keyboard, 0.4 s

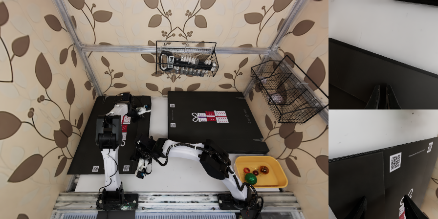R -153 830 321, -61 79 0, -79 -61 4, 52. L -146 839 628, 47 82 32, 31 19 -93, 9. Camera 885, 1 77 64, 100 -1 0

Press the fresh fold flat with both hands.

R> d7 f11 s4 k1 l2 L> a6 f14 s10 k3 q1 j2 x1
